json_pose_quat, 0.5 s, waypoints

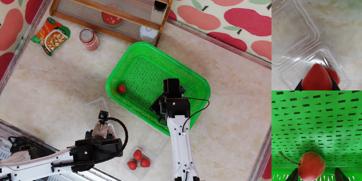R 380 -88 41, -11 11 -99, -26 -96 -8, 55. L 200 75 65, 23 -1 -97, 24 -97 7, 36. Camera 335 -3 966, 9 4 -100, 43 -90 0
{"right": {"position": [0.380, -0.088, 0.041], "rotation": [0.049, -0.988, 0.130, 0.061], "gripper": 0.055}, "left": {"position": [0.200, 0.075, 0.065], "rotation": [0.019, 0.985, 0.123, 0.116], "gripper": 0.036}}

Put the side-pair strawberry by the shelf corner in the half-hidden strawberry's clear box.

{"right": {"position": [0.387, -0.083, 0.032], "rotation": [0.061, -0.989, 0.127, 0.039]}, "left": {"position": [0.209, 0.071, 0.035], "rotation": [0.018, 0.988, 0.097, 0.119], "gripper": 0.035}}
